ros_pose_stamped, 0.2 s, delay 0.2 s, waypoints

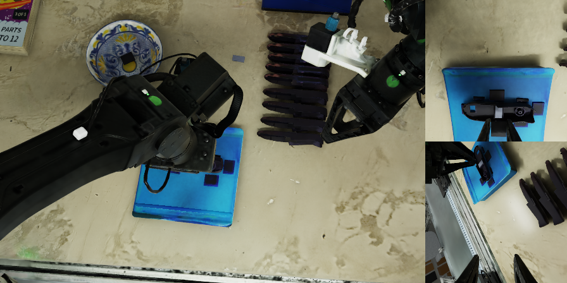R 255 -130 138, -34 56 -76, 59 -50 -63, 39. L 240 74 66, 13 -8 -99, -14 -99 7, 15. Camera 3 2 860, 31 4 -95, 1 -100 -4
right_pose: {position: {x: 0.2551, y: -0.1301, z: 0.1378}, orientation: {x: -0.864, y: -0.363, z: 0.051, w: 0.345}}
right_gripper: {position: 0.0387}
left_pose: {position: {x: 0.2404, y: 0.0740, z: 0.0661}, orientation: {x: 0.995, y: -0.068, z: 0.067, w: 0.037}}
left_gripper: {position: 0.0150}

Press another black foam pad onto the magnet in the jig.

right_pose: {position: {x: 0.2552, y: -0.1301, z: 0.1373}, orientation: {x: -0.865, y: -0.362, z: 0.054, w: 0.344}}
right_gripper: {position: 0.0376}
left_pose: {position: {x: 0.2423, y: 0.0738, z: 0.0597}, orientation: {x: 0.994, y: -0.071, z: 0.072, w: 0.041}}
left_gripper: {position: 0.0000}
